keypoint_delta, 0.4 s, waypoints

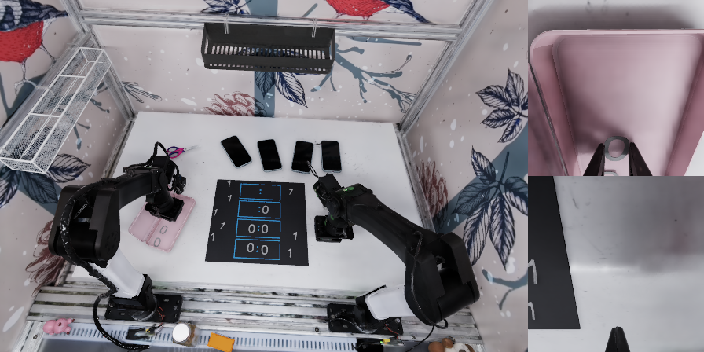R 209 806 310, 0 100 -1, 100 0 -3, 0. L -287 856 399, 0 100 0, 95 0 -31, 19. Camera 872, 2 83 55, 100 -2 0

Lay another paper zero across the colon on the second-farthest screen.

R500500500500500500500500500 L501475500494500502502500498
